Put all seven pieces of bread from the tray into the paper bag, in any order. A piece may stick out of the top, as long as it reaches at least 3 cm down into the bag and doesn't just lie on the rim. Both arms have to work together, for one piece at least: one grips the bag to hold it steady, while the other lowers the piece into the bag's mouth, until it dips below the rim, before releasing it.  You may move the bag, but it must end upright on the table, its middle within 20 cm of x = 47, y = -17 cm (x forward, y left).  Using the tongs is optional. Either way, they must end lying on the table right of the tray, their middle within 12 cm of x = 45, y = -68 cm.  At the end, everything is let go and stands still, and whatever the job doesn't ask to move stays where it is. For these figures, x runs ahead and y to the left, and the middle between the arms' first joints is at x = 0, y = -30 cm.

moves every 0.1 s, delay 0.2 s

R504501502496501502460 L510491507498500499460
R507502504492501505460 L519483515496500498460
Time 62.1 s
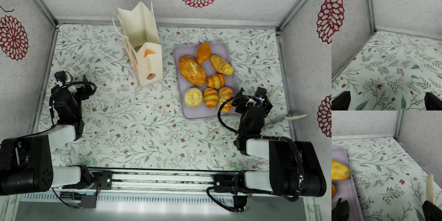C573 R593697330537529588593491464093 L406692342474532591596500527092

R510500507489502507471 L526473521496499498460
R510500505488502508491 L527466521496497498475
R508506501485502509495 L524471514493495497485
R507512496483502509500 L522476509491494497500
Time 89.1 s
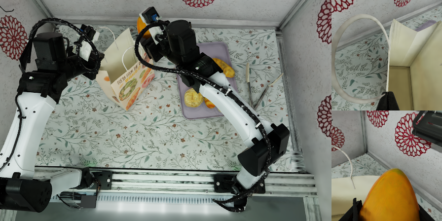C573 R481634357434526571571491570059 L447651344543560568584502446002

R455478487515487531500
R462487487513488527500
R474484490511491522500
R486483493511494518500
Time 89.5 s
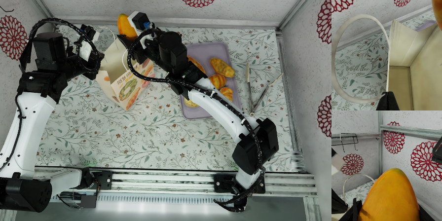C573 R467633353423503563563499577059 L447651344543560568584502446002

R494484497510497515500
R496490498508498512500
R496491499506498509500
R495494500506498508500
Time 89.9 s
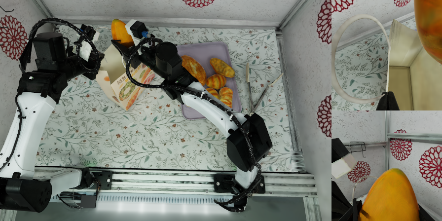C573 R465634352421494561561501579059 L447651344543560568584502446002

R495495500505498507500
R495499500505499507500
R495502500504499506500
R495502500504499506500
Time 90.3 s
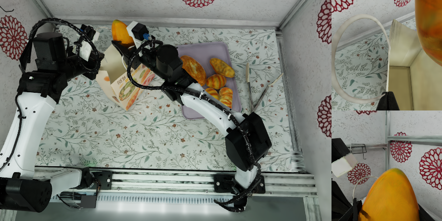C573 R465635352421492560561500579059 L447651344543560568584502446002

R495499500504499506500
R495496500505499506500
R495493500505499507500
R495492500505499506500
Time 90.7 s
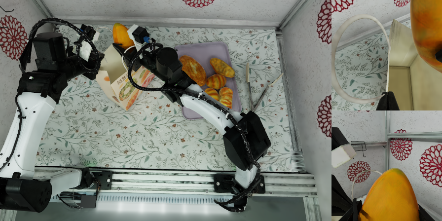C573 R465638352421492561561501580059 L447651344543560568584502446002

R495492500504499506500
R495493500504499506500
R495493500504499506500
R496493500504499505500
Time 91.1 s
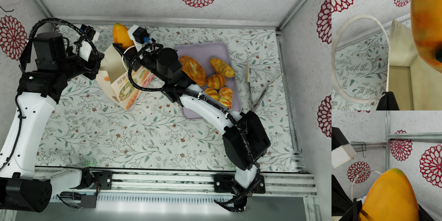C573 R465638352421491560561500580059 L447651344543560568584502446002

R498490500503499505500
R500487499503499504500
R501487499503499503500
R500490499
